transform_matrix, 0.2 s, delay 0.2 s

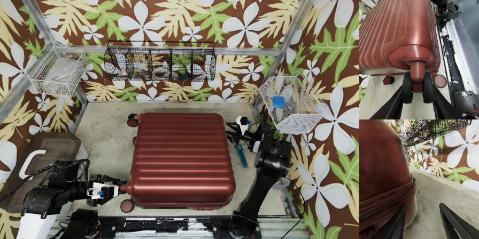R 455 -311 110, 52 85 -8, 85 -52 -6, 59. L 108 178 208, 29 -71 -65, -91 1 -41, 46. Camera -110 -55 899, 62 0 -79, 0 -100 1
right matrix: 0.099 0.850 0.518 0.455 0.037 -0.523 0.851 -0.311 0.994 -0.065 -0.083 0.110; gripper: 0.059
left matrix: -0.297 -0.910 0.287 0.108 -0.706 0.007 -0.708 0.178 0.642 -0.414 -0.645 0.208; gripper: 0.046

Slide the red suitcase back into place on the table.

right matrix: 0.317 0.612 0.725 0.430 0.131 -0.785 0.605 -0.373 0.939 -0.097 -0.329 0.077
left matrix: -0.429 -0.779 0.457 0.136 -0.713 -0.019 -0.701 0.178 0.555 -0.627 -0.547 0.274; gripper: 0.039
